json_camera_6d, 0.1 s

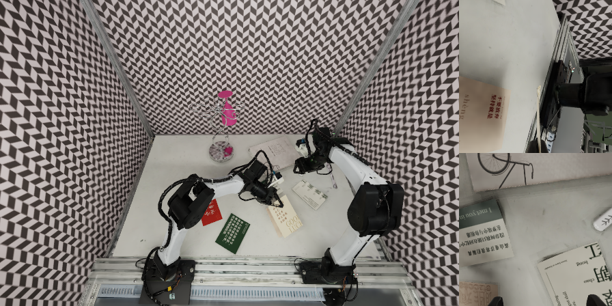R 327 76 862, -20 42 89, 94 -17 29, 55. L 214 219 793, 81 58 7, 24 -23 -94, 1. Camera 871, -2 -63 -78
{"right": {"position": [0.327, 0.076, 0.862], "rotation": [-0.273, -0.893, 0.359, 0.941, -0.170, 0.292], "gripper": 0.055}, "left": {"position": [0.214, 0.219, 0.793], "rotation": [0.529, -0.783, 0.327, 0.242, -0.230, -0.943], "gripper": 0.001}}

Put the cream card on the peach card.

{"right": {"position": [0.326, 0.079, 0.863], "rotation": [-0.263, -0.892, 0.368, 0.943, -0.158, 0.292], "gripper": 0.055}, "left": {"position": [0.216, 0.226, 0.808], "rotation": [0.524, -0.783, 0.336, 0.260, -0.228, -0.938], "gripper": 0.000}}
